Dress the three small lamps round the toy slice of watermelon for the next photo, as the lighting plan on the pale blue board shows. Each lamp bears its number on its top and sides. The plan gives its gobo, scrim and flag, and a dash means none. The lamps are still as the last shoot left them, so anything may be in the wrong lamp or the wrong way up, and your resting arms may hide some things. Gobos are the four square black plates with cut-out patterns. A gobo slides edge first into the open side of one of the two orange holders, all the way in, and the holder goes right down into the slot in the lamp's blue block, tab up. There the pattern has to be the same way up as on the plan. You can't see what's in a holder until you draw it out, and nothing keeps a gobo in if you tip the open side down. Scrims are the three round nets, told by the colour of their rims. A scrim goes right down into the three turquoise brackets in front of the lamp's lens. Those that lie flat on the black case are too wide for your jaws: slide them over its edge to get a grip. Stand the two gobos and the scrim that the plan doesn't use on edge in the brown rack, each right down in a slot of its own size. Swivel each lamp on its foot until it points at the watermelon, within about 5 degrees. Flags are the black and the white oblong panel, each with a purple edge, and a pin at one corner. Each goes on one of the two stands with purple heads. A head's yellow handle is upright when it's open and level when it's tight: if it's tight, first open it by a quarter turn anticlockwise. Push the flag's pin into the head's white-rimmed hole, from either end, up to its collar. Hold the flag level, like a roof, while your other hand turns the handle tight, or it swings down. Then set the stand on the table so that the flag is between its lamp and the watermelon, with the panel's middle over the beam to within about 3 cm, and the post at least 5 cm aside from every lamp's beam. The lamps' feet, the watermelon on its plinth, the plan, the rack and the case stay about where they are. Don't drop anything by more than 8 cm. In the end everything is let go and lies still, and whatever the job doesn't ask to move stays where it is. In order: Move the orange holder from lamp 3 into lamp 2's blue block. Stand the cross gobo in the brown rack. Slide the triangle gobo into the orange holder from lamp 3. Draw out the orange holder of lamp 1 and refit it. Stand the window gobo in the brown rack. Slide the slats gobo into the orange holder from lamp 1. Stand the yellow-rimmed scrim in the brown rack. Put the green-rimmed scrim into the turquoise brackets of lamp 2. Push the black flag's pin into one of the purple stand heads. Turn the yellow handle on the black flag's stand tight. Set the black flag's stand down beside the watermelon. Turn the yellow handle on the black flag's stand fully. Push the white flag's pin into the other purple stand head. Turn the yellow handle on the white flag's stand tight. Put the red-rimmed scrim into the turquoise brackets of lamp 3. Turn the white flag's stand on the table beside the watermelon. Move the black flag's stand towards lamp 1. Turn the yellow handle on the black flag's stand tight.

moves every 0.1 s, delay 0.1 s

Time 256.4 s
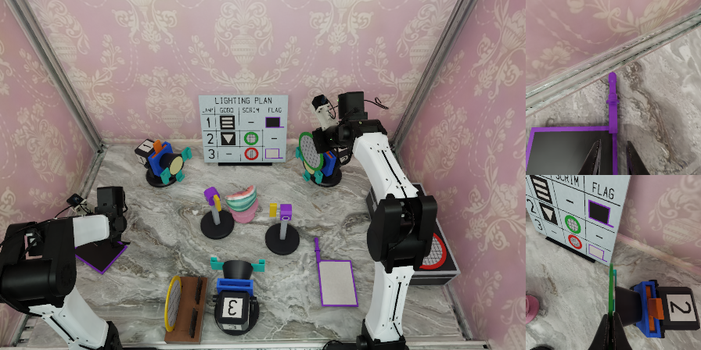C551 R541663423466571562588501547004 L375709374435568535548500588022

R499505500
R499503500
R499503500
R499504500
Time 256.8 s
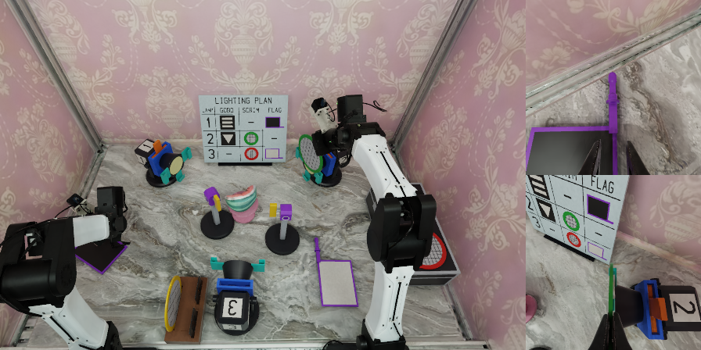C551 R541666423466571562588501547004 L375709374435568535548500588022

R499504499
R498502499
R498501499
R498497499
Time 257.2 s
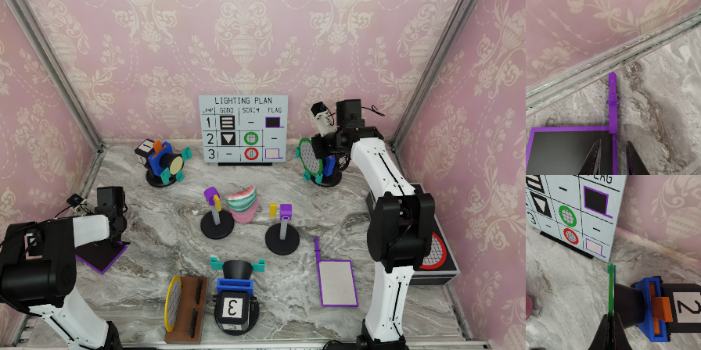C551 R541669423467572561588501547004 L375709374435568535548500588022

R498494499
R497492499
R497492499
R497492499
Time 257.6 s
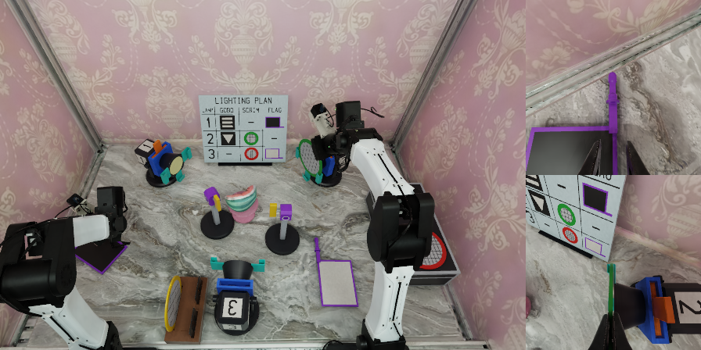C551 R541670423467572561588501547004 L375709374435568535548500588022

R498492498
R498492498
R498492498
R498492499
R498492498
R498493499
R499493499
R499494499
R499496499
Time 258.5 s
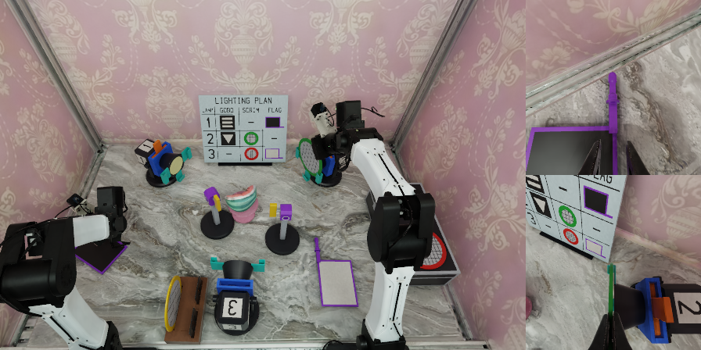C551 R541669423466571562588501547004 L375709374435568535548500588022

R499498499
hold
hold
hold
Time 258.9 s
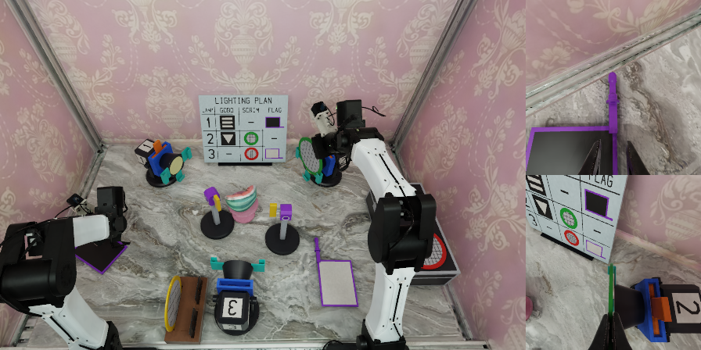C551 R541668423466571562588501547004 L375709374435568535548500588022

R500510500
R501517500
R501519501
R500520501
R499517501
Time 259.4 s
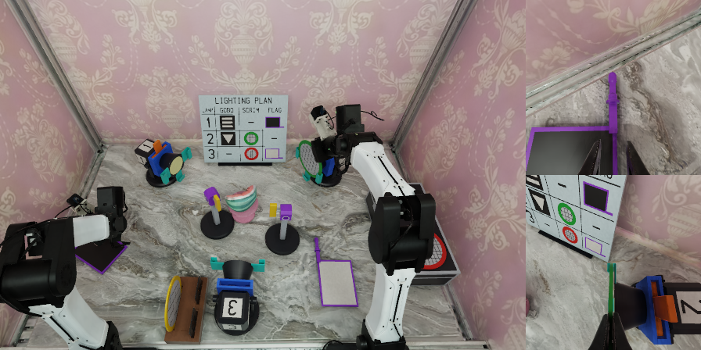C551 R541672422466570562588501547004 L375709374435568535548500588022

R499517501
R500516501
R500515501
R500515501
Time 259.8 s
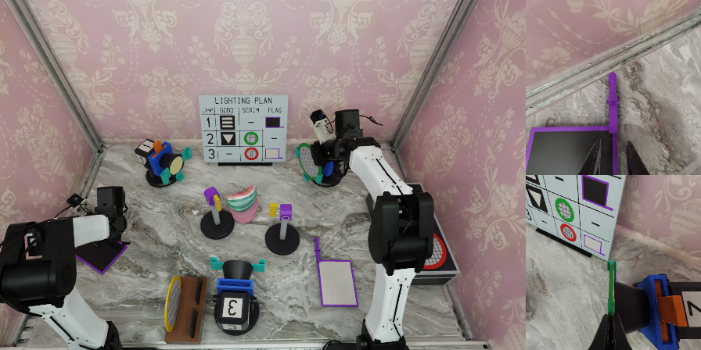C551 R541675423466570563588501547004 L375709374435568535548500588022

R500516501
R500517501
R500514500
R500512500
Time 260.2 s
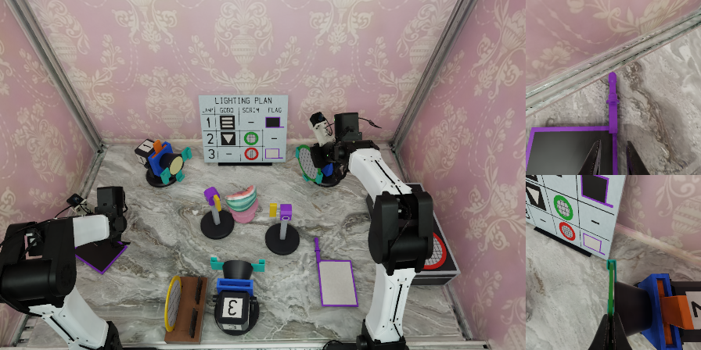C551 R541677423466570563588501547004 L375709374435568535548500588022

R500511500
R500511500
R500510500
R500510500
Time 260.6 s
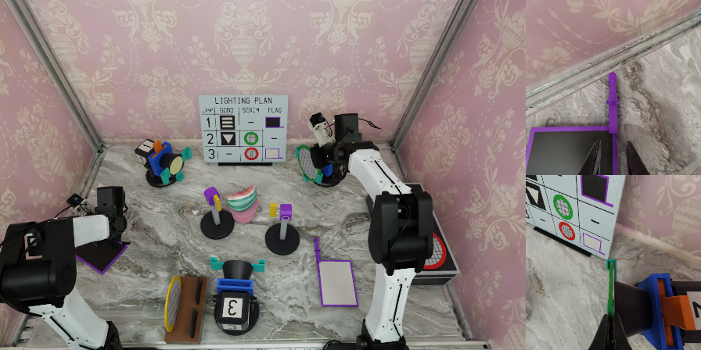C551 R541678423466569563588500547004 L375709374435568535548500588022

R500510500
R501509500
R500509500
R500509500
R500508500
R501507500
R501504500
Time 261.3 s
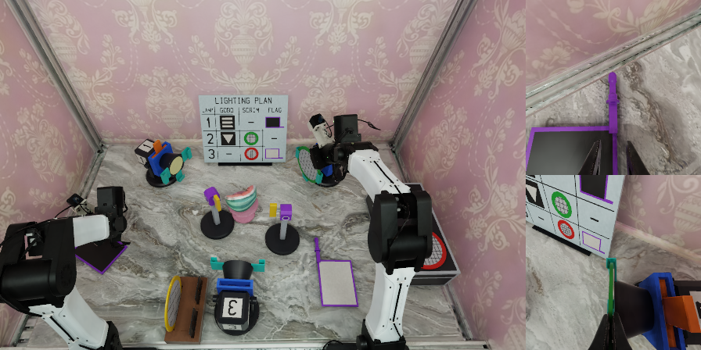C551 R541679423466570563588501547004 L375709374435568535548500588022

hold
hold
hold
R500500499500500500516 L494503503499499500500
R500500499500500500516 L488507507
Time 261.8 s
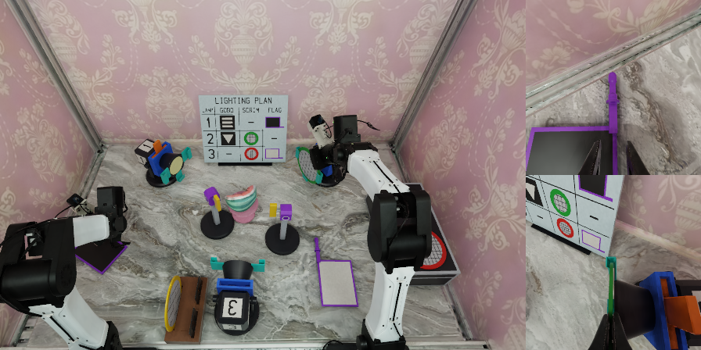C551 R541680423466570562588501547005 L375709374435568535548500588022

R501495497500501500513 L485511510
R503491496 L485509513
R504488495 L489505515
R504486494 L492501517503502501500
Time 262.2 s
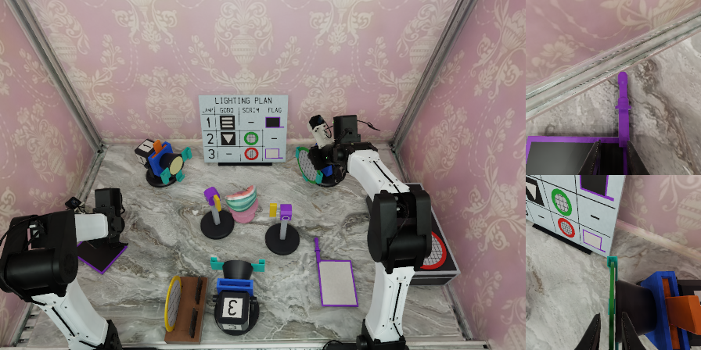C551 R541680422465571562588502547019 L371714373434569531545504589022

R504482494 L494501515503502500500
R505478495 L495502513503502500500
R505474495 L496504510
R506470495504501500500 L496506508
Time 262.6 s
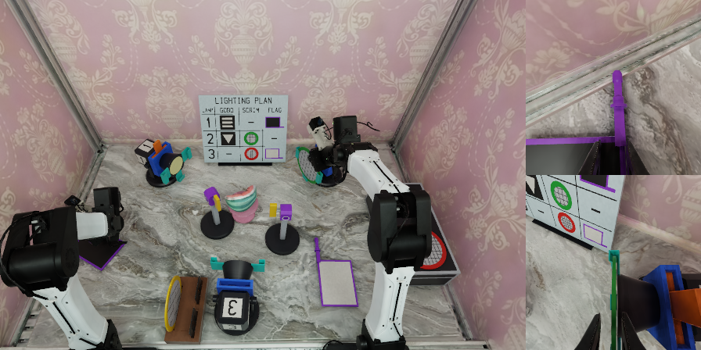C551 R541681421465573559588503547019 L369714376433567532545502589022

R506468496504501500500 L497508507
R505468497505500500500 L499508505499502498500
R504469499506500499500 L500508504498502497500
R502470501506500499500 L501508502498502497500
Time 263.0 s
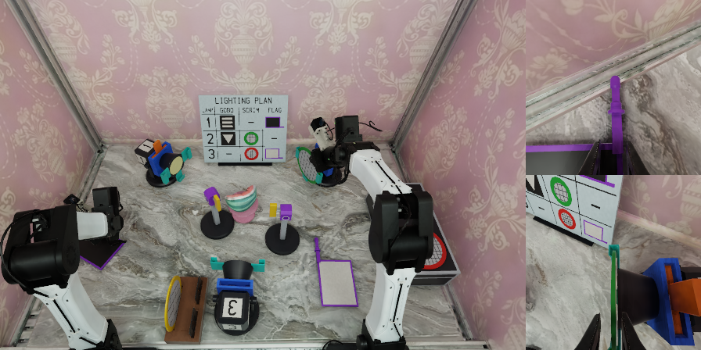C551 R542681420466574558588504547019 L368714378432565534545501589022

R502469501507500499500 L502508501498502497500
R502469502507500499500 L502508501498503497500
R502469502507500499500 L502508501498503497500
R502471503507500499500 L502508501498502497500
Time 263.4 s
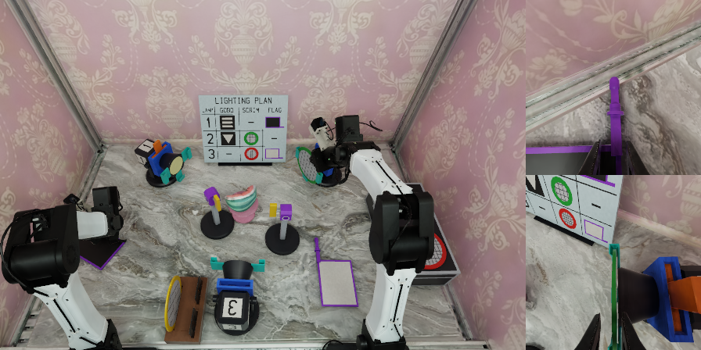C551 R542679419465573558588504547019 L368714378432565534545501589022

R502481502505500499500 L503508500498502497500
R502494501 L503508499498502497500
R502504500 L504508497498501498500
R502507501 L503507497498501498500
